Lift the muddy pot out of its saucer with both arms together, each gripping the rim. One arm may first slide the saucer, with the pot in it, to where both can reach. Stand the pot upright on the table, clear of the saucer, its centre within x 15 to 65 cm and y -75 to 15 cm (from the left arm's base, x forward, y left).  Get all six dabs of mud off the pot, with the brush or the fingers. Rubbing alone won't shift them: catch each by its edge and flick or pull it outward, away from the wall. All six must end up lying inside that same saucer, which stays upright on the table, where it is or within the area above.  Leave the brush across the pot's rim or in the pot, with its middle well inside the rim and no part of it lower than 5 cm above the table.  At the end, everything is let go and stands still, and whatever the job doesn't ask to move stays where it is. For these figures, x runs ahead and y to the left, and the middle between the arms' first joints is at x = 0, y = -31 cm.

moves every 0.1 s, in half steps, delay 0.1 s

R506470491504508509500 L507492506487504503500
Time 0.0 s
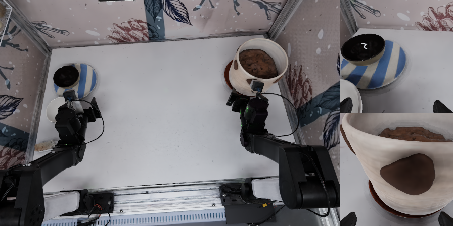C569 R574683345515537591598505482092 L408681336482537591598506517092

R513442480509516516500 L515484514474508506500
R522396474514526528500 L522470519463514510500
R531366472517534535500 L527462518458518513500
R545380490499534531500 L528478504445520514500
R558406505481534522500 L529498490435522514500
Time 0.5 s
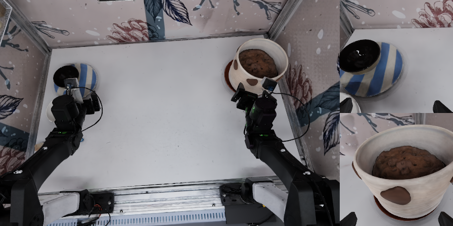C569 R576666342520531593595519474092 L411674341484548586599512512092

R573456521451530509500 L531500480429524513500
R587494524430528500500 L532504477427524512500
R587522524418520498500 L534508469424526511500
R583532515416514499500 L535508463422528511500
R574534507419508506500 L533500456422530511500
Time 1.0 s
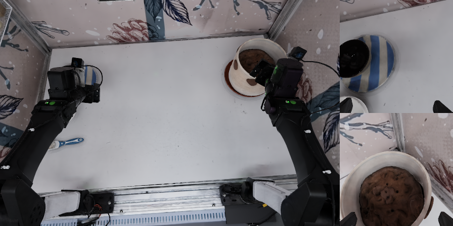C569 R591651352533553578587515453092 L416666344490573567598519493092

R567528505426504512500 L533496454424530509500
R557526501432500517500 L532492448426530508500
R552526497439500523500 L531490444429530506500
R526524483455498518500 L530488441432530503500
R506522473469496511500 L530486441436528502500
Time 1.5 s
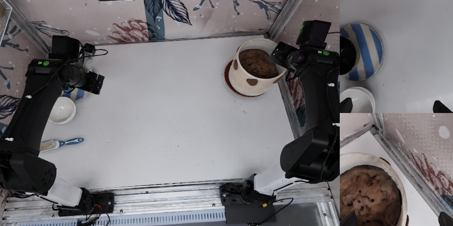C569 R606652360532579552584502446092 L423659345495592539594518470092

R489518467480496508500 L521496443451520501500
R490506481489496504500 L512508445463514502500
R494498490496496501500 L504514448473508502500
R497494495 L502510466482506500500
R498492498 L503506480488504499500
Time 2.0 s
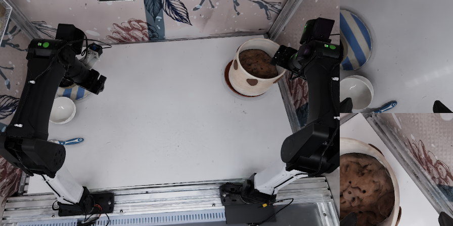C569 R606656357528586543584500446092 L425657340497598520590511459092

R500492500 L503506486492504500500
R502492502 L502504490494502499500
R502492502 L503504495
R502494502
hold
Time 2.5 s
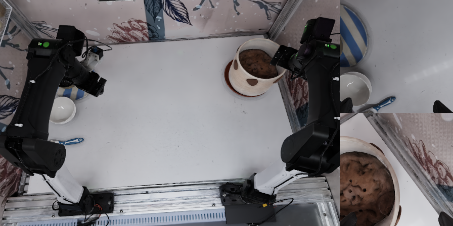C569 R606655357527586543585500447092 L426658337497599516590509457092

hold
hold
hold
R503506505500500500473
R508512512500498500474
R512526521500496500468
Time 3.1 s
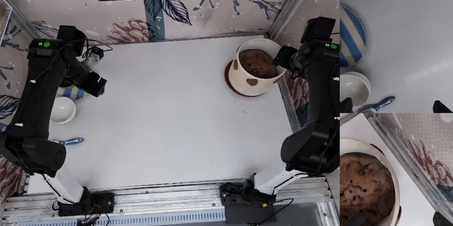C569 R606655357527586543585500447073 L426658337497599515590509457092

R516542530500494500481
R520564537500496500490
R524582538
R521590535
R519592533
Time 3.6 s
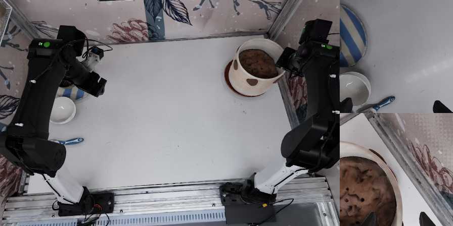C569 R608661361526586544586500449048 L426658337497599515590509457092

R515566526
R512542517
R510524510
R507522506
R506524501
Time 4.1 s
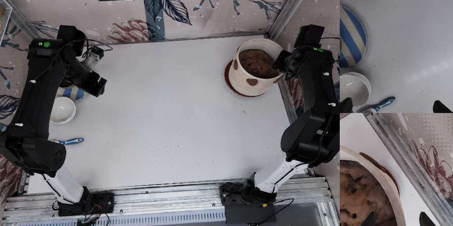C569 R610668365526585545586500450048 L426658337498599515590509457092

R504526499
R504524499
R502520498
R500512500
R500506500
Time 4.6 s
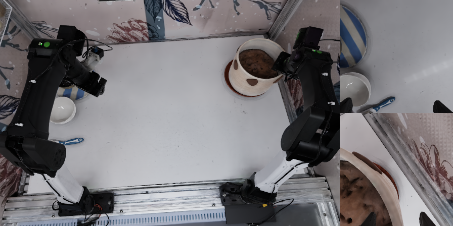C569 R611671365526586544586500449048 L426658338498599515590509457092

hold
hold
R500498500500500500460
R500498500500500500460
R500498500500500500472
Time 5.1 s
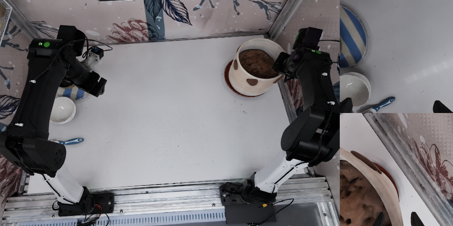C569 R610671365526586544587500450020 L426658338498599515590509457092

R500498500500502500489
R500498498500502500490
R500500498500502500490
R492500498
R482500498500500500490
R476500497500498500490
R470500495
R454500494500494500490
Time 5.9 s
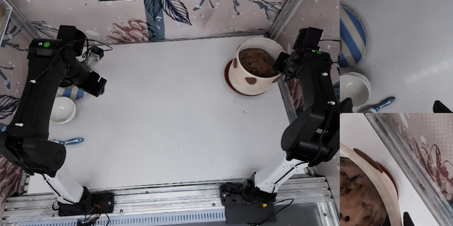C569 R610671365526586544587500451011 L426658338498599515590509457092

R440500492500492500490
R419502494498486502490
R402502496498480502490
R388504495498476502490
R385504492498474502490
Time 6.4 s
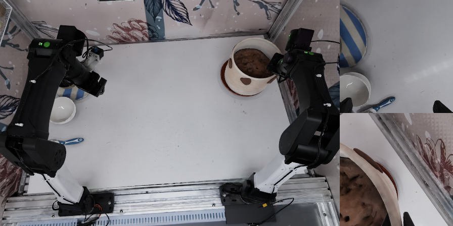C569 R604671364527585545587499450011 L426658338498599515590509457092

R386502488497474503490
R392502488497474503490
R397502485497476503490
R500500500500500500490
R500500500500500500490
